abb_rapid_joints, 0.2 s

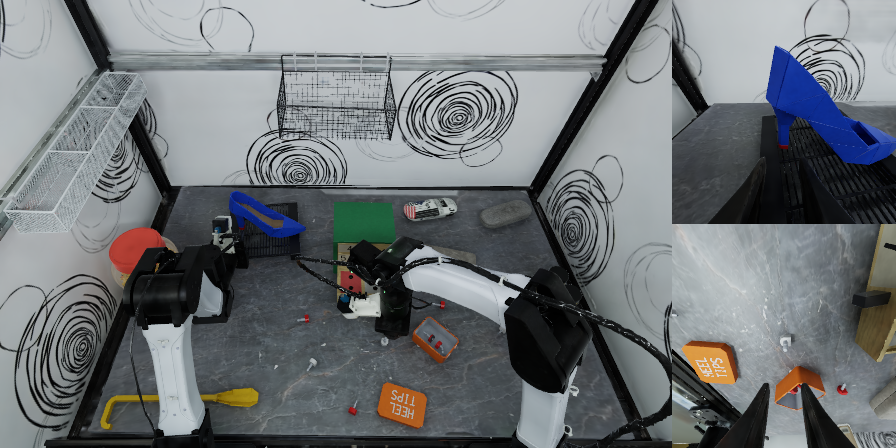R joints 44 110 84 -69 2 -33, 244 -73 84, -4 -9 -100, 98 -21 -2, 33. L joints 3 127 45 72 5 2, 510 317 70, 98 -4 -17, -4 -100 0, 35. Camera -117 58 861, 64 -1 -76, 0 -100 1
T_ROB_R: MoveAbsJ [43.6,110.1,83.7,-69.0,1.6,-33.2], vmax, fine, tool0;
T_ROB_R: g_MoveTo 33.4;
T_ROB_L: MoveAbsJ [3.3,126.7,45.0,71.6,5.3,1.6], vmax, fine, tool0;
T_ROB_L: g_MoveTo 35.1;

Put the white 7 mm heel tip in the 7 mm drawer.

T_ROB_R: MoveAbsJ [43.1,108.9,82.7,-68.5,1.6,-33.4], vmax, fine, tool0;
T_ROB_R: g_MoveTo 34.0;
T_ROB_L: g_MoveTo 35.7;
